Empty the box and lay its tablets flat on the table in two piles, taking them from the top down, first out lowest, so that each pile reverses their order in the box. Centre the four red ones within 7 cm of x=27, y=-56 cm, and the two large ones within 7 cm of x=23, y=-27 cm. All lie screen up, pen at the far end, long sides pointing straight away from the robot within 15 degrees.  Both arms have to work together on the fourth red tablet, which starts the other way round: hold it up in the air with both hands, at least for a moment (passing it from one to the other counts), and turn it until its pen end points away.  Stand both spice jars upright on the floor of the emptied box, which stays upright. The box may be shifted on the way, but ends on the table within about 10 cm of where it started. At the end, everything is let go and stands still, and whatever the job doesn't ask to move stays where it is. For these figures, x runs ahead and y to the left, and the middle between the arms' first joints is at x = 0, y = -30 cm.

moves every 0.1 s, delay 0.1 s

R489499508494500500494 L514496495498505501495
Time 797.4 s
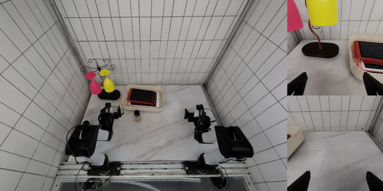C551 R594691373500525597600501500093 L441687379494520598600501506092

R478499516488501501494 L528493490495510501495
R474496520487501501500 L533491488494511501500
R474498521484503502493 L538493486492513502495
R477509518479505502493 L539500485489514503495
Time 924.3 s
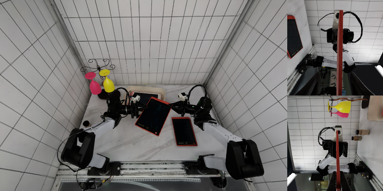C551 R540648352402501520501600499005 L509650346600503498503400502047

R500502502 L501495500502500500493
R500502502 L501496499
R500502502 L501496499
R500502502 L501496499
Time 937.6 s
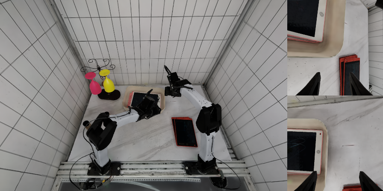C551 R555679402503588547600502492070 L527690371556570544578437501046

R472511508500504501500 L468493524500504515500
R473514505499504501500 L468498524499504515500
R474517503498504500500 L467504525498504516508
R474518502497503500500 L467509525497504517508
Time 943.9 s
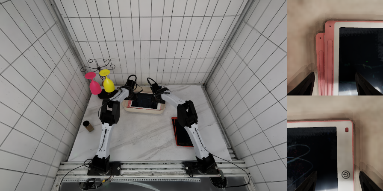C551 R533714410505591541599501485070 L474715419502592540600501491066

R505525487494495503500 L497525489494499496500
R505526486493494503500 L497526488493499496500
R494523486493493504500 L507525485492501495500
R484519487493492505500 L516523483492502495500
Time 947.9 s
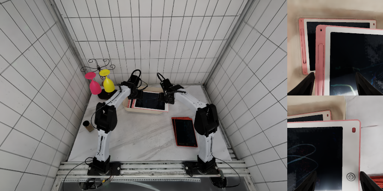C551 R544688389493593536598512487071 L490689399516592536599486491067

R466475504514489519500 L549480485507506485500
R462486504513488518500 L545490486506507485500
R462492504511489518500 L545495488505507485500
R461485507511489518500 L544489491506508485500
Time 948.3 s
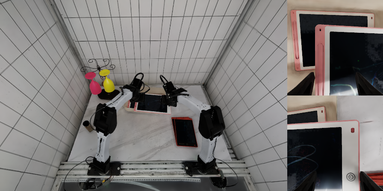C551 R547692386493592538598513487071 L493694395516592536599486491067

R460481508512489518500 L544483493507508485500
R461479509512489518500 L544481494507508485500
R461481507511489518500 L544482492506508485500
R461480506511489518500 L544481492506508485500
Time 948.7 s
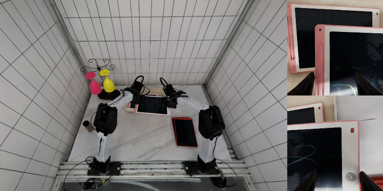C551 R547696386492592539598514487071 L493698395516592537599486492067

R462479506511489517500 L545481491506508485500
R462481505510489517500 L545485490505509486500
R462484505509489516500 L545488489504509486500
R462486504508489516500 L545489488503509486500
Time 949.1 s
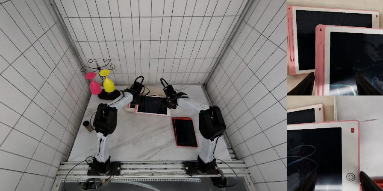C551 R547696387491591542598515487071 L493697396516590540599486492067

R462486503508488516500 L545488486502509486500
R462485502507488516500 L545488485501510486500
R462485502506488515500 L545488484500510486500
R462485502506489515500 L545488484500510486500
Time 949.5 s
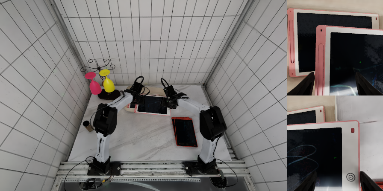C551 R547696387491590543598516488071 L493698396516589542599486492067

R462485502506489515500 L545488484500510486500
R462485502506489515500 L545488484500510486500
R462485501506489515500 L545488484500510486500
R462485501506489515500 L545488484500510486500
R476489499504491512500 L531491485499507489500
R489492497503493508500 L517494487499505493500
R502496495501495505500 L504497488498502496500
R514499493499498501500 L491500489497500499500
R514478493 L490479489
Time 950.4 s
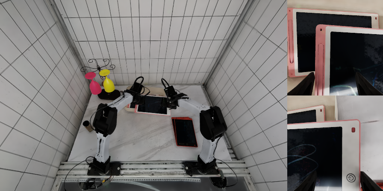C551 R547697387489590542598517489071 L493698396516590541599486492067

R511456494 L491457491
R512446502503498499500 L496452486502495493500
R513445511506498498500 L502453482507491487500
R519456514506498495500 L506466474508487482500
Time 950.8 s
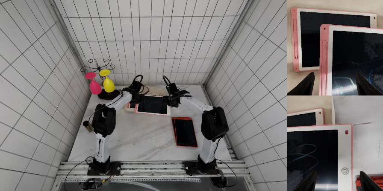C551 R550689388490590542598517488071 L491692394517590541599484494067

R524467514504498493500 L512478474508484480500
R525473516503498492500 L518484479509483478500
R523478518503498491500 L523484482511483476500
R522481518502498491500 L523482485513482475500
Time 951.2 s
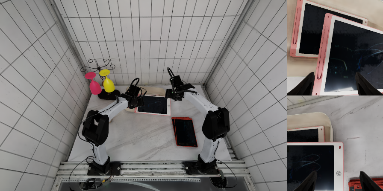C551 R556677395494587549598513488071 L492689385523585548595470507067

R520482516501498490500 L521479488514481475500
R515487509500497493500 L520478490515480475494
R510493502500497495500 L519478491515480475494
R506501496498497497500 L518480491515479475494
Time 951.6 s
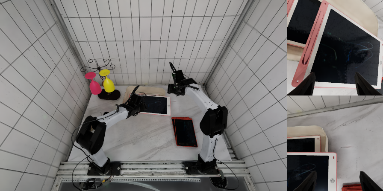C551 R560671401500586552599507489071 L498690377530575558586452517063

R504502497498498498500 L517480491515479475500
R503501498 L516481491515479474500
R503500499 L515481490515479474500
R502500500 L514481491515478474500
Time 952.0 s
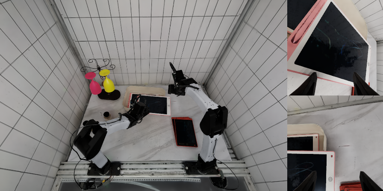C551 R561671400501587550599505489071 L505692371532562571571434526059

R502499500 L513481491515478473500
L512484492515478473494
L510491492514478474494
L509499491512478475495
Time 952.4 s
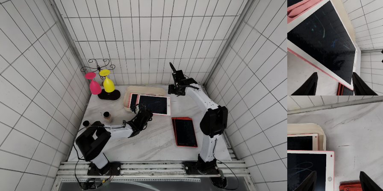C551 R561671400501587550599505490071 L510690367531548582553420527055

L508501491512478474500
L506502493512478474500
L503503494512478473500
L500506496512478473495
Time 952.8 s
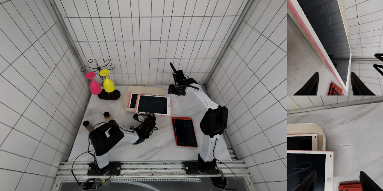C551 R562671400501587550599504490071 L516695364524535590533409527051

L498507498512478473495
L497501507512484478500
L498492516512489483500
L500485523512494487500
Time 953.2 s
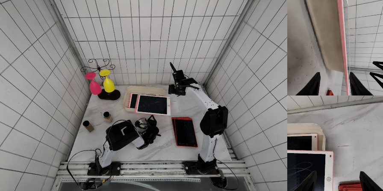C551 R562671400501587550599504490071 L517702363514524596514404522047

L500485526512496490500
L500490527511498494500
L502493525511500496500
L504493516508502498492
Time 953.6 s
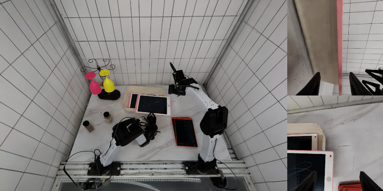C551 R562671400501587550599504490071 L516701372509513599504401513047

L505492507506503498492
L505491500504503499495
L505493499502503499500
L504497499
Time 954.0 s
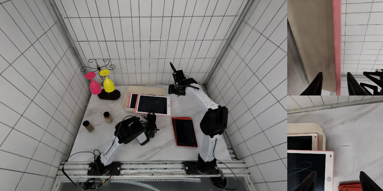C551 R561671400501587550599504491071 L516700375509508599503400508039

L504498498
L503498498501502500462
L503498498501502500462
L503498498501502500484
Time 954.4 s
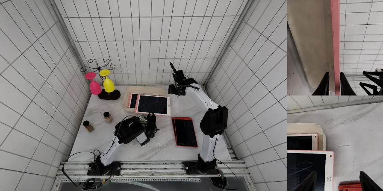C551 R561671400501587550599505491071 L517699375509507599501400507011

L502505498499502504500
L502505498498502504500
L502505498498502504500
L502496495499502504496
L502488494499502504496
L502483493498502504496
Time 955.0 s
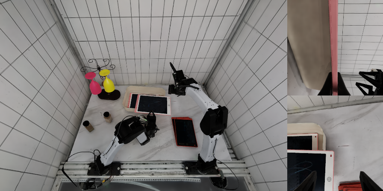C551 R561672400501587550599505491071 L517698375509506599500400506005

L500479493499502503496
L501478493
L502479493
L502478494
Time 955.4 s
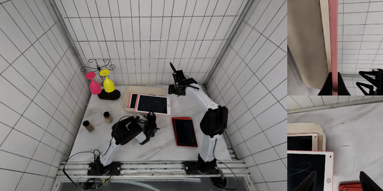C551 R561672400501587550599505491071 L516696375509508599504400508005

L502476494
L502475494
L502473494502501497496
L502474494503501496496
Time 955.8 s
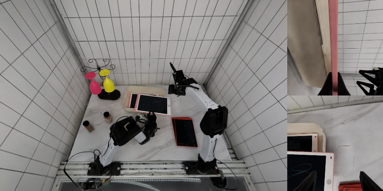C551 R561672400501587550599505491071 L517694374510510599507401510005

L502475495503501496496
L501477496504500495496
L501477497504500494496
L500477497504500494496
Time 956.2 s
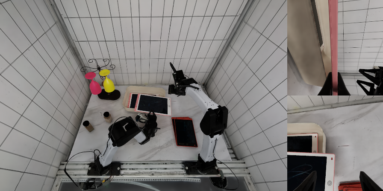C551 R561672400501587550599505491071 L517693374510511599508401510005

L500477497504500494496
L501477497504500494496
L501477497504500494496
L501477497504500494496
L501477497504500494496
L501477497504500494496
L500479497504500494496
L499484498503500495496
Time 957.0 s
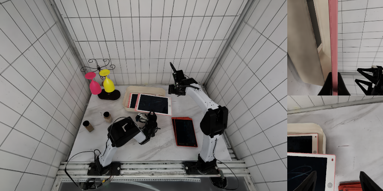C551 R561671400501587550599505491071 L518691373511510599506401509005

L498491500502499497496
L498495500
L499495500
L499495500
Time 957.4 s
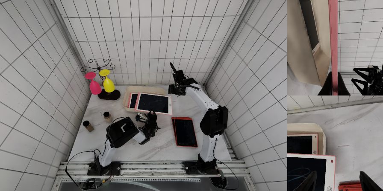C551 R561671400501587550599505491071 L517689373511509599505400508005

L499495500
L499495500
L499495501
L499496501
L499496500
L499496500
L499496500
L500496501
L500496501
L500496501
L500497501
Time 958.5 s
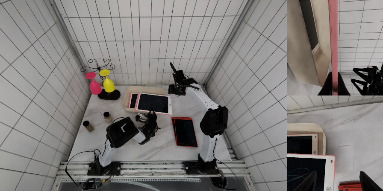C551 R561671400501587550599505491071 L517689373511509599505400508005

L500497500
L496487494500508499496
L491477488499515501496
L488471482498522502496
L490470481498525502496
L490481478496527504496
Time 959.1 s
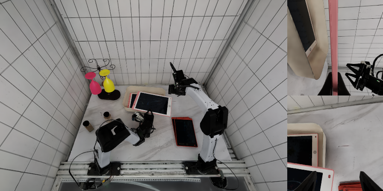C551 R561671400501587550599505491071 L511678367525508597504400507005

L492493474494529507496
L492502471494531508496
L493505468494531508496
L492510466493532508496
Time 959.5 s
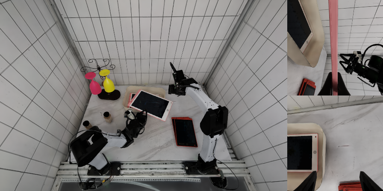C551 R561671400501587550599505491071 L504673360546512588509401508005

L493512464493532507496
L492514463493533507496
L493518461493533507496
L493521460493534506496
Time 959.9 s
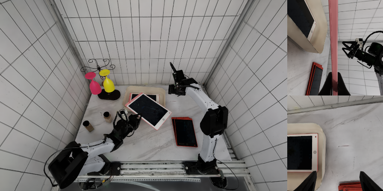C551 R561671400501587550599505491071 L498673352563517576515402509005

L493523458493535506496
L493526458493535505496
L494525456494536505496
L495527456494536504496
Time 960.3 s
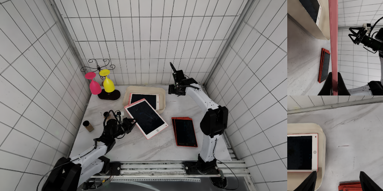C551 R561671400501587550599505491071 L491679344578524558523403510005

L494528456494537503496
L498532462494537502496
L503535468493537501496
L515523485495536500496
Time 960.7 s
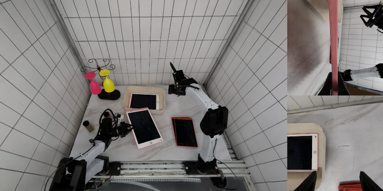C551 R561671400501587550599505491071 L487689336589532531533406504005

L522518495491534499496
L516531491488524499496
L509545483486515498496
L501553476484508499496
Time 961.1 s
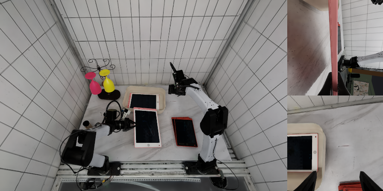C551 R561671400501587550599505491071 L492692341594532511534407488005

L499552477481504500496
L498550478478501502496
L498536481481501501496
L500517490491501499496
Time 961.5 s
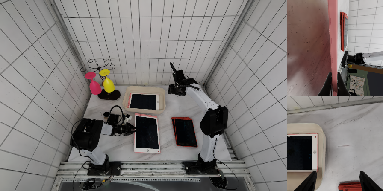C551 R561671400501587550599505491071 L492705337594534504534406498005

L499514494496501500514
L498517494496501501511
L499521494495501506518
L500522492493501510509
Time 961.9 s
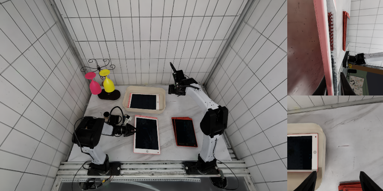C551 R561671400501587550599505491071 L492708337593536504536407497019

L501522491492501514515
L501521491492501515510
L497517492492501511505
L493513492492501507500
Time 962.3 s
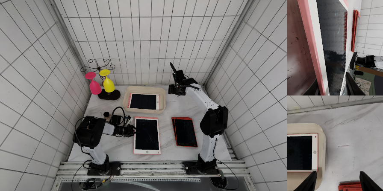C551 R561671400501587550599505491071 L493713337588548504548412497034

L478510491492501503500
L468507490492501501500
L463505490492501500500
L477503485491503498500
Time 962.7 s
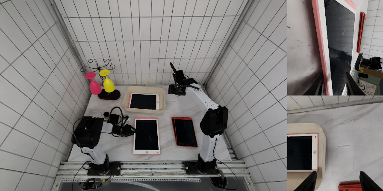C551 R561671400501587550599505491071 L485715338585552507553415497034

L488483479490505496500
L492464476488505495500
L495465479488504495500
L498476482488502494500
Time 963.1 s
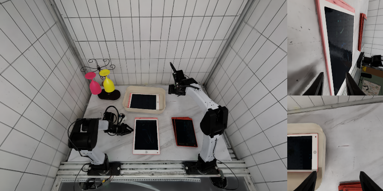C551 R561671400501587550599505491071 L479709339584554507555417492034

L502495478485502494500
L503502477483501494500
L503501481485501494500
L503501483486500494500
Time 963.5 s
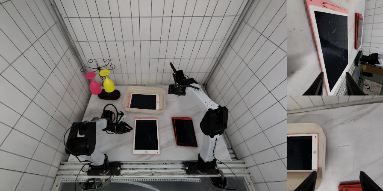C551 R561671400501587550599505491071 L479706339584554506555417491034

L503501484487500494500
L503501484487500494500
L503501484487500494500
L503501484487500494500
L503501484487500494500
L503501484487500494500
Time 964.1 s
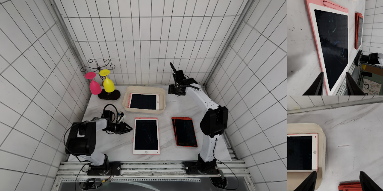C551 R561671400501587550599505491071 L479705338584554506554416492034

L502501485488500495500
L501502488490500497500
L501501491493500498500
L501501494495500499500
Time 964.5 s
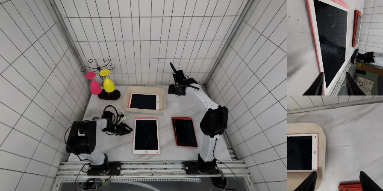C551 R561671400501587550599505491071 L479706336586551502551414498034

L500501495496500499500
L500501495496500499500
L500501495496500499500
L500501495496500499500
L500501495496500500500
L500502496496500500500
L500501496497500500500
L500501496497500500500
L500501496497500500500
R490508502 L499495510499498505500
R480516504499500499500 L498489524501495511500
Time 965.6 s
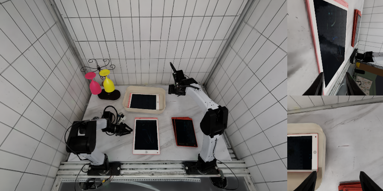C551 R561671400501587550599505491071 L479705335586550501550414499034

R480519505 L497487528502494513500
R472525507497500499500 L496484536505492517505
R468529509496501498500 L494485538504491519505
R473525510497502498500 L494489535503491518500
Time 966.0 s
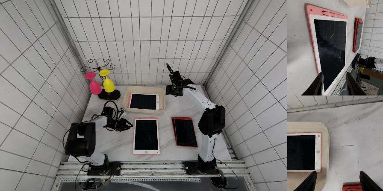C551 R556674401500587550600505492071 L479701344581558507558419498038

R471522509497502498500 L492488538503490519505
R471521508497502498500 L491489539503489520505
R475518508498503498500 L491490535503490518500
R473524505497502498500 L491491538504489519505
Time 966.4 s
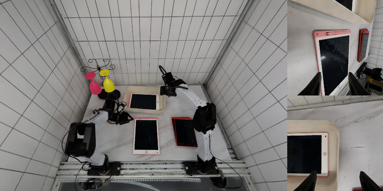C551 R546679404500587549600504492071 L478696355571569516570429497043

R472527504495502497500 L489494539503488520505
R475525504496502497500 L490496535502489519500
R474528504496502497500 L489494539504489520505
R476532501495503497500 L488494541504488521505
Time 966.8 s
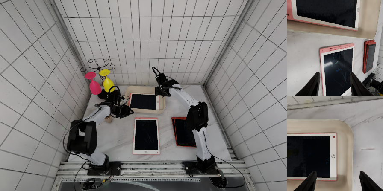C551 R537684406500588548600504492071 L477692366558578524580440499049

R479529503496503497500 L489495537504489519500
R487524501496502497500 L488494540505489519505
R496518498496502497500 L487494541505488520500
R500512498497502497500 L488494538504489519500
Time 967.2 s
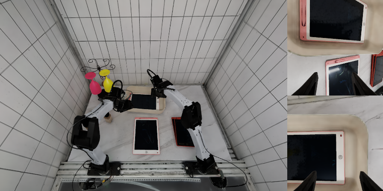C551 R531689407501589546600503492071 L476690377544584532588453502056

R501509499498502497500 L488494540505488520500
R500511499498502497500 L486495541506488521500
R500512499498502497500 L487497537505488519500
R500512499498501497500 L486499539506488519509
